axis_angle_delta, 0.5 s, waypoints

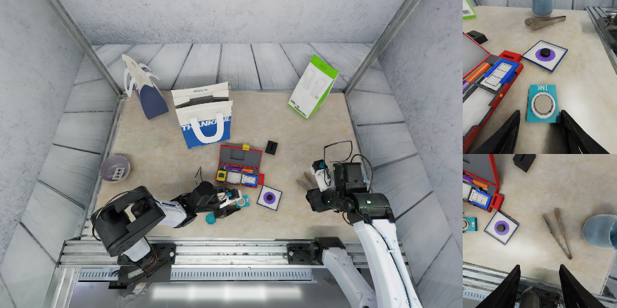R 177 -288 145, 33 8 -94, 25 -97 1, 56. L 184 -15 13, 17 -82 -54, -98 -21 1, 57. Camera 0 0 850, 43 0 -90, 0 -100 0

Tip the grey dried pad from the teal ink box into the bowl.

right position: 0.0 0.0 0.0; gripper: 5.7
left position: 0.0 0.0 0.0; rotation: -0.11 -0.73 0.67 0.2; gripper: 0.0
